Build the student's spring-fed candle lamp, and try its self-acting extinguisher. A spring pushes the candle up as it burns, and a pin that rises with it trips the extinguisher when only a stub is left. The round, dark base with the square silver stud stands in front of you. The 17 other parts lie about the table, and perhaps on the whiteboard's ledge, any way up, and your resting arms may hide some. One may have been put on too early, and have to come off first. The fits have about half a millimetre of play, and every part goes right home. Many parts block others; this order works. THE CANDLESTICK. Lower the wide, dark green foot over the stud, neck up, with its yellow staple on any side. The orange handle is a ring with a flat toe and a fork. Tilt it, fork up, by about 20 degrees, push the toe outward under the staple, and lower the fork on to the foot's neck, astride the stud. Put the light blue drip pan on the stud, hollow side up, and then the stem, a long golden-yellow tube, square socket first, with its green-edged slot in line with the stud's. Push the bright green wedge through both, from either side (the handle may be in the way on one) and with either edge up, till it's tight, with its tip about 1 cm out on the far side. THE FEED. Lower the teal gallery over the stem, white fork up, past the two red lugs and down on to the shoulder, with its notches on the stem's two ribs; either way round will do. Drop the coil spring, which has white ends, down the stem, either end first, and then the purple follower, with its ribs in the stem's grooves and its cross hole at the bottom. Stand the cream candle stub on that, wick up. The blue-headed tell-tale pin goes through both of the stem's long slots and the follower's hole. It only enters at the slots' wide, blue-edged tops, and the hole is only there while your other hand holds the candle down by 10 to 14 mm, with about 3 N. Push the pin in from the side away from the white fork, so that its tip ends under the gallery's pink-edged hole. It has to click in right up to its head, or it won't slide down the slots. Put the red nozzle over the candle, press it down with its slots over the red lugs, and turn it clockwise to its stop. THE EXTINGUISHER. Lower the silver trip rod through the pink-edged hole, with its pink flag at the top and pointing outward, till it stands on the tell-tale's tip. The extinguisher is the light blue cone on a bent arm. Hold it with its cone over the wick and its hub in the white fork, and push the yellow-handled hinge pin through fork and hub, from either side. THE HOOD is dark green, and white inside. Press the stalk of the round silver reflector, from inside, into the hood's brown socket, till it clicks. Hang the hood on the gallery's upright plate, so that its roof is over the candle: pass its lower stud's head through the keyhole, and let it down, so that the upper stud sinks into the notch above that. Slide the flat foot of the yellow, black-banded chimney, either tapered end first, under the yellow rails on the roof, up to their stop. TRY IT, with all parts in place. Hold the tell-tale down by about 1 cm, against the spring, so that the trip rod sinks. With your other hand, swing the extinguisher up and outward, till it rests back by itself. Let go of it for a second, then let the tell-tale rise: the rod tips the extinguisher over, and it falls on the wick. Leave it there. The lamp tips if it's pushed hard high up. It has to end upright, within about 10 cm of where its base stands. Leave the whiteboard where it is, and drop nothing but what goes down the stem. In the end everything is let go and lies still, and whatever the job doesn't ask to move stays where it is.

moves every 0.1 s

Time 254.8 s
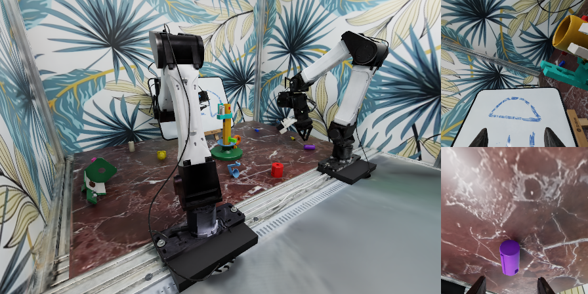C521 R597572465526597502511495599042 L484528455570500572527593475046

R502500496
R502500496
R501500497
R501500497
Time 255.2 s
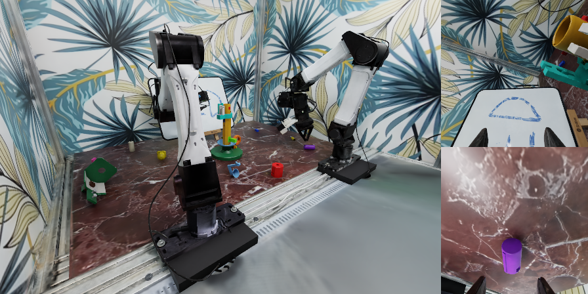C521 R598572464527596501510496599042 L484528455570500572527593475046

hold
hold
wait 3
R500502501
R500504501
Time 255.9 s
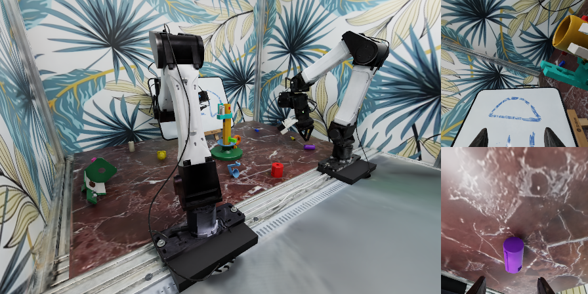C521 R598572464527596500510497599042 L484528455570500572527593475046

R501509502
R501513503
R500516506501500502500
R499518507
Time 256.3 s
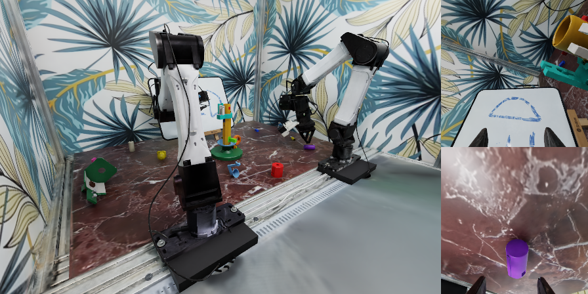C521 R600575463527596499511498599042 L484528455570500572527593475046

R499518508
R498518507500499502500
R497514507
R496512506
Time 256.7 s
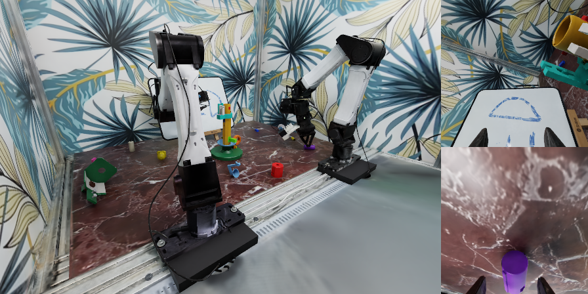C521 R601579464527596499511498599042 L484528455570500572527593475046

R497511505
R498512504
R499511503499500501500
R499510502
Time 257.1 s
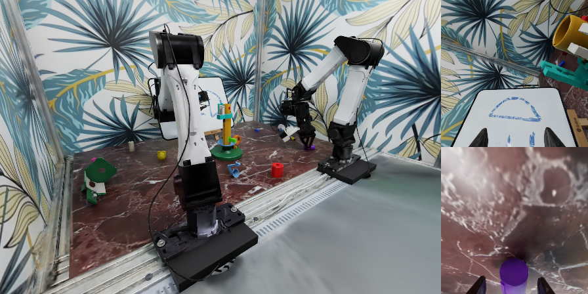C521 R602581464527596498511499599042 L484528455570500572527593475046

R499509501498500501500
R499508501
R498506501
R497505502
